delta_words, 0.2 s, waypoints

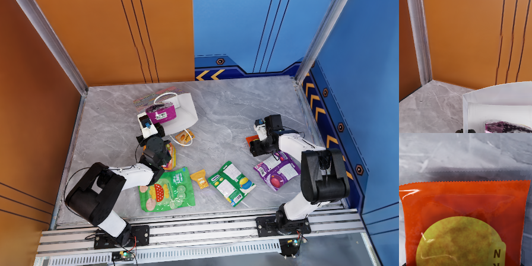R 267 931 470, -10 94 31, 96 1 28, 75. L -222 738 496, -49 -5 87, 87 0 49, 3. Camera 954, 0 86 51, 100 1 0

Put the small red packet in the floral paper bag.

R up 59 near 1 tipaway 1 close 5 L right 0 tipaway 0 close 3
